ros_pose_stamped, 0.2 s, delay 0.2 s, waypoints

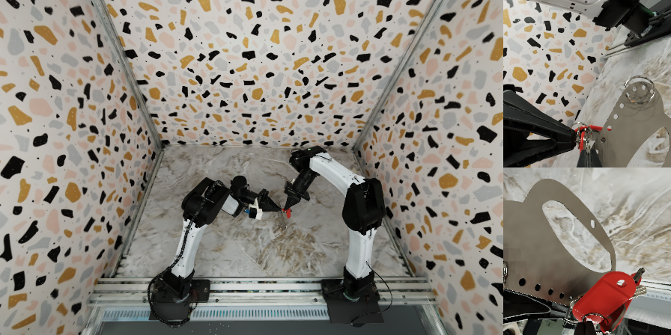R 269 -85 142, -42 44 -79, -37 -88 -29, 2. L 268 -52 123, -45 -89 1, -47 23 -86, 2. Camera -144 77 874, 64 -3 -76, -1 -100 3
right_pose: {position: {x: 0.2689, y: -0.0854, z: 0.1420}, orientation: {x: -0.936, y: 0.143, z: 0.256, w: 0.194}}
right_gripper: {position: 0.0016}
left_pose: {position: {x: 0.2679, y: -0.0523, z: 0.1233}, orientation: {x: 0.028, y: -0.703, z: 0.622, w: 0.343}}
left_gripper: {position: 0.0016}

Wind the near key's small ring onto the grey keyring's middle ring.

right_pose: {position: {x: 0.2685, y: -0.0844, z: 0.1437}, orientation: {x: -0.935, y: 0.145, z: 0.261, w: 0.192}}
right_gripper: {position: 0.0000}
left_pose: {position: {x: 0.2663, y: -0.0539, z: 0.1248}, orientation: {x: 0.021, y: -0.705, z: 0.619, w: 0.345}}
left_gripper: {position: 0.0000}
